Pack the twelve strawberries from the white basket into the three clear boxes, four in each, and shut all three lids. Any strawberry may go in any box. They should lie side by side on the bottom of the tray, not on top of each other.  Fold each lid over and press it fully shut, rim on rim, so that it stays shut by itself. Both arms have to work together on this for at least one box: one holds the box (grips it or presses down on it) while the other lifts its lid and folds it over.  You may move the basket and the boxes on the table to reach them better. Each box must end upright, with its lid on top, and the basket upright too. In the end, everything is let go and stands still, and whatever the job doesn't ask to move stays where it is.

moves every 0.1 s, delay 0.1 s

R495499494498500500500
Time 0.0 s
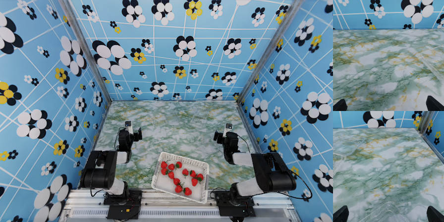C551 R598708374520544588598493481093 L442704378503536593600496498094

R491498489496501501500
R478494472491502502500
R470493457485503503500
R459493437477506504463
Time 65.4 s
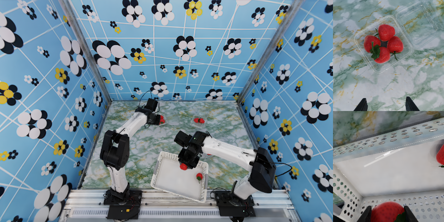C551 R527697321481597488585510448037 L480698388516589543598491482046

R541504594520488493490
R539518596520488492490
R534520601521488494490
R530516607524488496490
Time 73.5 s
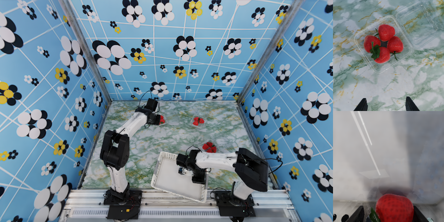C551 R551724303532594491521502598056 L480698388516589543598491482046

R497508506502498501473
R499506505502498500473
R500500504501499499485
R500495504501499499492
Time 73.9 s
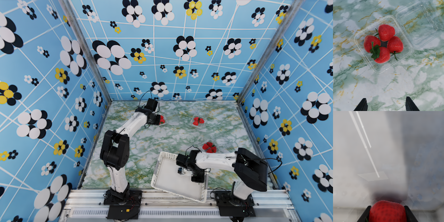C551 R550724304530595492520501598037 L480698388516589543598491482046

R497473504501499499493
R495452504501499499493
R494434506
R498426506
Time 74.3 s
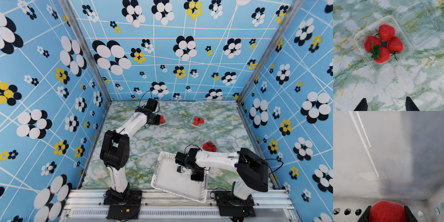C551 R547715306528596494520500598037 L480698388516589543598491482046

R509436515502501499490
R516448526503502498490
R524468551507504501490 L502501496
R524481572511505505490 L504501493499499499500
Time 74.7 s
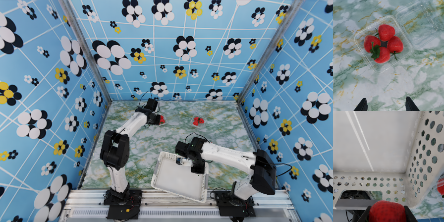C551 R547698314525597496523498597036 L480698388516589543598491482046

R523495589514504509490 L514503477497496496500
R517503600518503512490 L522505462495494494500
R511509607520501514490 L536504441493489490484
R508514612520501515490 L546498432493485487484
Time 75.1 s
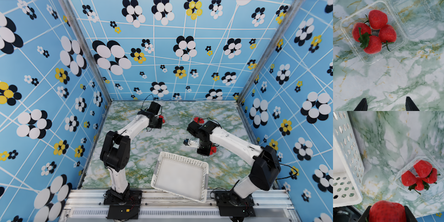C551 R556698337518598503534490594036 L485702380518591538598488484042

R507514615521501516490 L558496429492481485491
R506512617522502517490 L563498432490477484500
R503511613522501518490 L571503443487474484500
R502510608521501518490 L575506451485472485500
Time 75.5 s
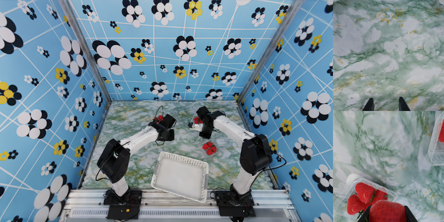C551 R563704368507598517542481589036 L507702356526592531596474495030

R499509589518500516490 L581508466484471487500
R498507573515500513490 L588509478484471488500
R495502548512499510490 L582510487484473490500
R493497533509499507490 L573512491485475492500
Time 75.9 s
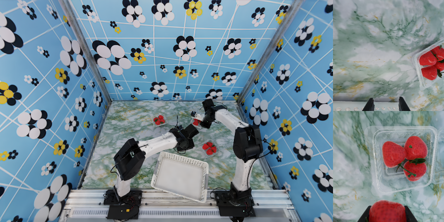C551 R566710393496595529548476584036 L541705343535591523589460522030

R493495521507499505490 L553511494487480495500
R494495518506499504490 L537511495488484497500
R496497516505499503490 L514509495491489500500
R496497515505500503490 L502507496494493501500
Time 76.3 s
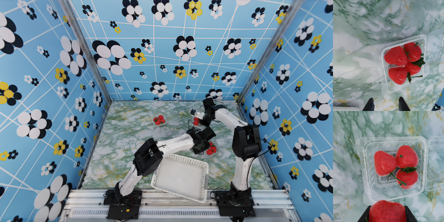C551 R565709394494595531548475584036 L558707342538590520582457537030

R497497515505500503490 L495506496496496502500
R497497515505500503490 L495505497497498503500
R497498513504500502490 L495505497497498503500
R497498509503500502490 L495505497497499503500
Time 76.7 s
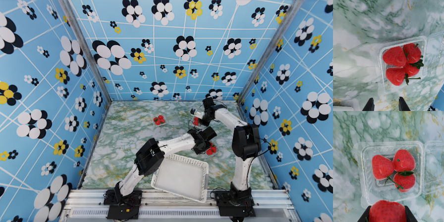C551 R564709396492594533548474584036 L558708342538590519580457542030

R499499505 L497504498
L498504499
L499503499
hold
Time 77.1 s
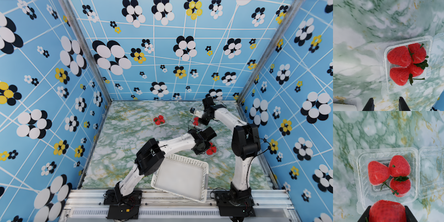C551 R564709398491593536548473583036 L557708341536592518581460543030

hold
hold
hold
hold
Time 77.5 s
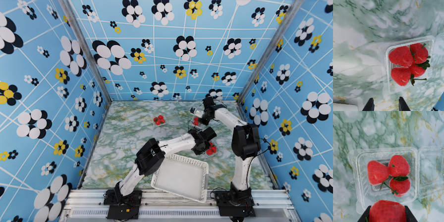C551 R564709398491593536548473583036 L557709341535592517581460543030

hold
R500505500
R501511501
R501523504
R502536505500500500490
R502542504
R502542504
